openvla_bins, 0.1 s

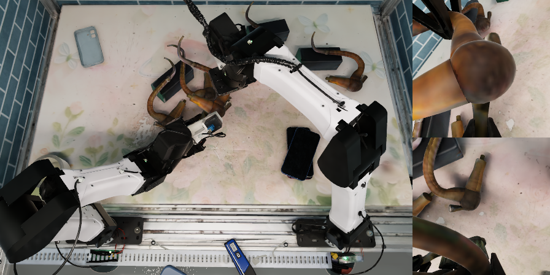R 51 -138 786, -13 8 99, 92 -37 15, 20. L -18 -49 810, 44 -58 69, 57 77 29, 14. Camera 843, -1 -34 -94

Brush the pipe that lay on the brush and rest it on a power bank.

137 122 130 128 130 133 0 127 128 128 128 126 125 0
